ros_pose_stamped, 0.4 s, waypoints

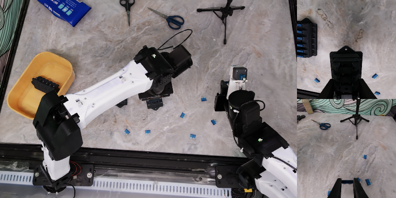R 278 -227 133, 87 2 -49, 3 -100 1, 17. L 260 4 110, 14 6 -99, 19 -98 -3, 36. Camera -2 -5 845, 31 3 -95, 1 -100 -3
right_pose: {position: {x: 0.2780, y: -0.2274, z: 0.1327}, orientation: {x: -0.862, y: -0.013, z: -0.506, w: 0.004}}
right_gripper: {position: 0.0172}
left_pose: {position: {x: 0.2603, y: 0.0041, z: 0.1099}, orientation: {x: -0.993, y: -0.094, z: -0.074, w: 0.021}}
left_gripper: {position: 0.0362}

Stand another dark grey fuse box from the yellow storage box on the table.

right_pose: {position: {x: 0.2781, y: -0.2274, z: 0.1328}, orientation: {x: -0.862, y: -0.013, z: -0.506, w: 0.004}}
right_gripper: {position: 0.0023}
left_pose: {position: {x: 0.2586, y: -0.0239, z: 0.0710}, orientation: {x: -0.996, y: -0.025, z: -0.084, w: 0.005}}
left_gripper: {position: 0.0241}
